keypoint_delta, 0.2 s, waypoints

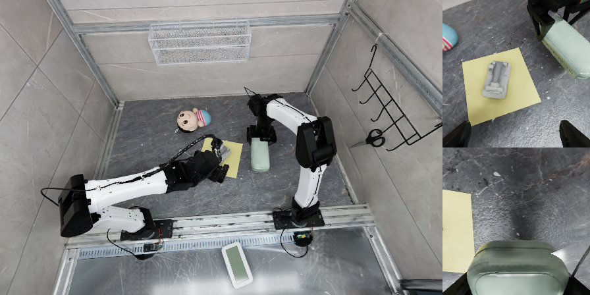R 172 779 525, 1 100 -5, 100 -1 -5, 77. L -22 699 384, 38 65 66, 86 0 -51, 87. Camera 871, 0 84 54, 100 0 0

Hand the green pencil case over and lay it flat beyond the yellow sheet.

R460480499544500512456500492 L500499500499502500499502500
